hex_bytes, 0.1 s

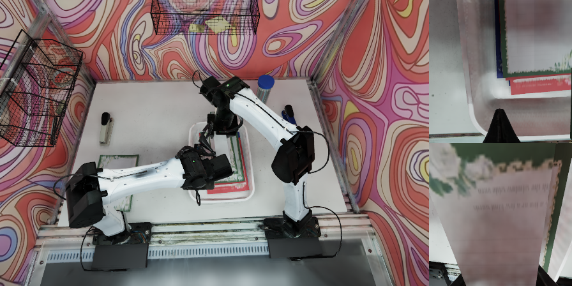R 24 722 432, -12 99 -1, 99 12 6, 51. L -45 777 281, -1 95 30, 100 1 1, 0. Camera 900, 1 87 49, 100 -1 0

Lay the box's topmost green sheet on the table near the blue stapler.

7FB8057FF800800800836800800800800800800FFF
